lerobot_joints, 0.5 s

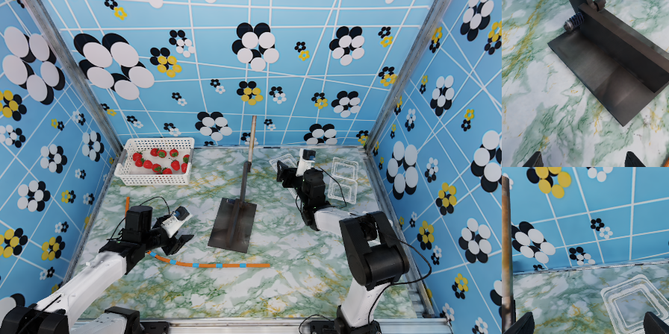R joints 15 103 50 44 -2 19, 498 -174 184, 95 27 -17, 21 -92 -32, 79. L joints -10 66 29 -10 26 33, 283 180 111, 53 -54 -66, -77 -63 -10, 59. Camera -91 -39 909, 62 0 -78, 0 -100 -1
{"right_j1.pos": 14.7, "right_j2.pos": 103.4, "right_j3.pos": 50.0, "right_j4.pos": 44.1, "right_j5.pos": -1.8, "right_j6.pos": 19.0, "right_grip.pos": 85, "left_j1.pos": -9.9, "left_j2.pos": 66.0, "left_j3.pos": 29.5, "left_j4.pos": -9.5, "left_j5.pos": 26.0, "left_j6.pos": 32.7, "left_grip.pos": 64}

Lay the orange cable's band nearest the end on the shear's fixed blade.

{"right_j1.pos": 19.3, "right_j2.pos": 121.9, "right_j3.pos": 73.3, "right_j4.pos": 54.1, "right_j5.pos": -10.8, "right_j6.pos": 27.9, "right_grip.pos": 76, "left_j1.pos": -29.3, "left_j2.pos": 81.3, "left_j3.pos": 39.9, "left_j4.pos": -26.6, "left_j5.pos": 28.5, "left_j6.pos": 52.1, "left_grip.pos": 54}
